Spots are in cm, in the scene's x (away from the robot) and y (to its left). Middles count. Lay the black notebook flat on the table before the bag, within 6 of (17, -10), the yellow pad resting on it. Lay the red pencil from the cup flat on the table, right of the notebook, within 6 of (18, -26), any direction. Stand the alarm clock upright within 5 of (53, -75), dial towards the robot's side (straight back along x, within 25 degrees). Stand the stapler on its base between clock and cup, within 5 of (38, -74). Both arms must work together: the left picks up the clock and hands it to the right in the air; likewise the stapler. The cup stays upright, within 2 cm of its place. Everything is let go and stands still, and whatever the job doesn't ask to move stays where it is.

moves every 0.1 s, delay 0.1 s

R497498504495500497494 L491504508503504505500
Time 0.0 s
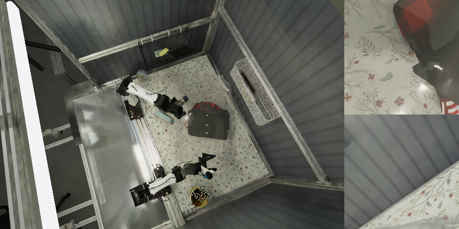C573 R566785256598506521513559420095 L516800351557578527550493414094

R494497509491500494494 L483508516506509510500
R491496514486500492500 L473512525509512515500
R488495518484500490500 L466510534511513517500
R491492512487501490500 L471504527509512514500
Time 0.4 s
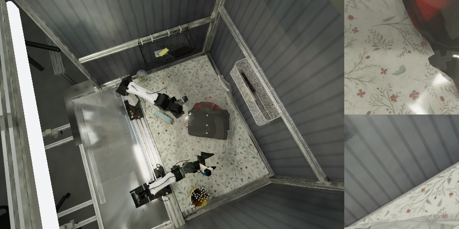C573 R563786261597505523518550415089 L511804357550582528544504410094

R490492511487502489500 L470505527509513514500
R489492512486502489500 L468507529509513515500
R490492512488501490500 L470508527509511514500
R489492513487501490500 L469507528509512515500
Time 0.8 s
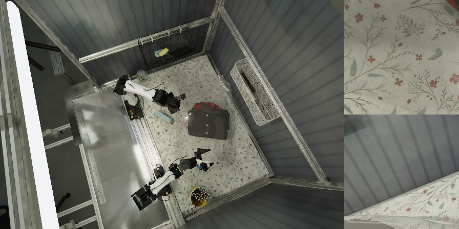C573 R560786266597501525523538410089 L505806364543585530535515408094

R488492514486501489500 L468507529509513516500
R488493513488500491500 L471507527508511514500
R487494513487501490500 L469507528508512515500
R486493514486501490500 L468507528508513517500
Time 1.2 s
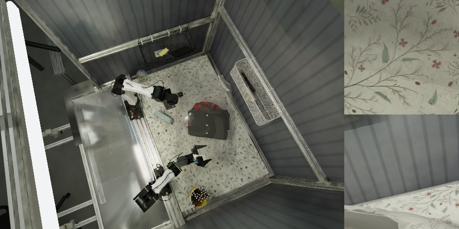C573 R555786273596498529528522407089 L497809374533588534522528406094

R487494513488501491500 L472506525507511515500
R486494513487501490500 L470507526507512516500
R485493513487501490500 L468507528507513517500
R487494511489501491500 L471506525506511515500
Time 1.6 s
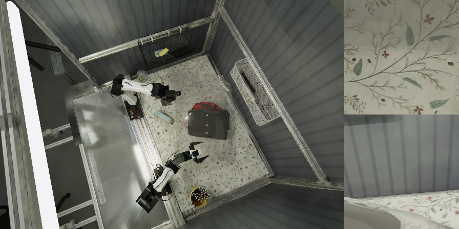C573 R551786279595496532532509406089 L490811382525590537511535407094

R485494512488500491500 L470505526507512516500
R484494514486501490500 L469506528507513518500
R486495512489500492500 L473505524507511515500
R485496513487500491500 L471504527508512517500
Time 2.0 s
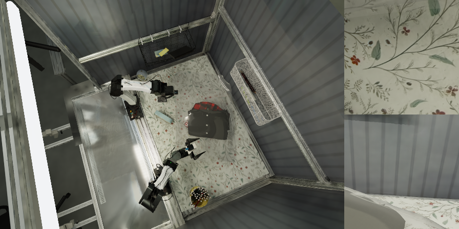C573 R546786285593494536536493407089 L483814390515591540497541409094

R483494514487501490500 L469504529508513518500
R485494512489500491500 L473502526507510515500
R483495514488500491500 L472502528507511517500
R482492514487501490500 L471503530508512519500
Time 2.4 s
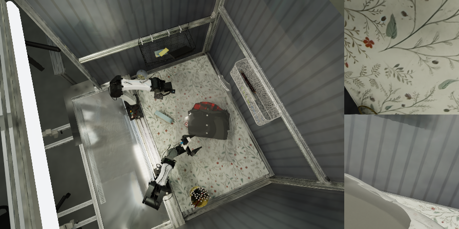C573 R540786291591492540537476411089 L476817398505590544480544412094

R475494520485499489500 L467505536508512523500
R474493522483499488500 L467506537509514524500
R475490521484500487500 L470506537508515525500
R475488521485500487500 L472507537508515526500
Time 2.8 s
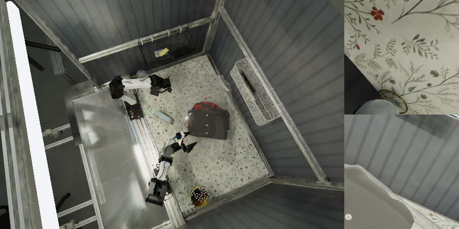C573 R531789299588493547539454420089 L466819409491586550463544418094

R475486522486500487500 L473507537507514527500
R475486521487500487500 L475505537507514526500
R484486514492502490500 L482502527505511519500
R485488512493502491500 L484500524505510518500
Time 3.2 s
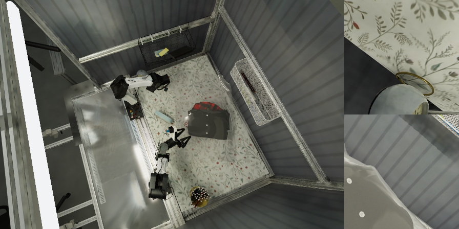C573 R523789306585493552537438431089 L460822418479581555447538424094

R486488511494502493500 L485500521504508517500
R484489513494500493500 L483502521504507517500
R488489510496500495500 L485501516503505514500
R491491508497501496500 L487500513503504511500
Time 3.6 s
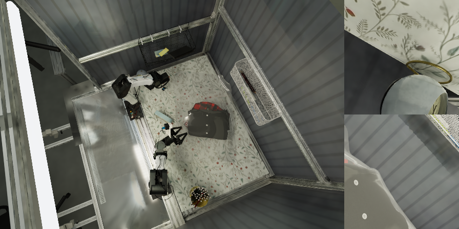C573 R518789310584492554533429438089 L456823424472576559437532429094

R492492507499501497500 L489499510502503510500
R492493509500500497500 L488501508501502509500
R492493508500500498500 L488501507501501509500
R492491508501500498500 L488501506501501508500
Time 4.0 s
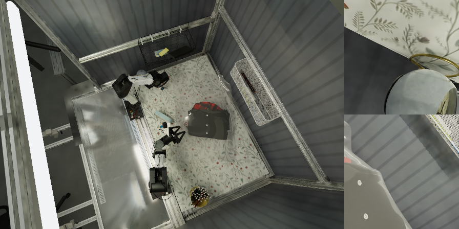C573 R515790313583492555531424443089 L454824427469573561433529432094

R492490508501499498500 L488501506501501508500
R492492508 L488501506501500508500
R495493506 L490500504501500507500
R496492505 L492500503501500505500
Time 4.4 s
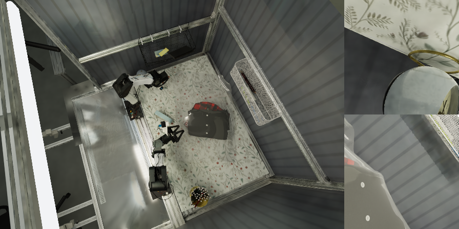C573 R513789314583492556530422445089 L453824428466571562431526432094

R498491503503500500500 L493499502501500504500
R498491503503500500500 L493499501500500504500
R498491503503500500500 L493498501500500504500
R498491503503500500500 L493498501500499504500
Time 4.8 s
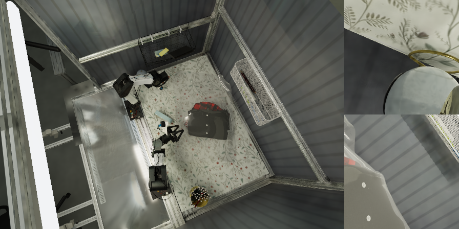C573 R513789314582492556530422445089 L452824429466571562431526433094

R498492502503500500500 L493498500500499503500
R499495501 L495499500
R500497500 L497500500
L498500499
